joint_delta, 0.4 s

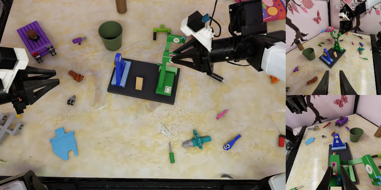R joints 13 97 67 -24 -58 -38, 346 -74 182, 11 90 -43, 97 -20 -16, 20. L joints 21 66 51 -55 72 68, 251 230 235, 45 -85 -29, -89 -46 -1, 22. Camera -2 12 712, 41 1 -91, 1 -100 -1

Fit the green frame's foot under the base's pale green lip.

R507487483517513498480
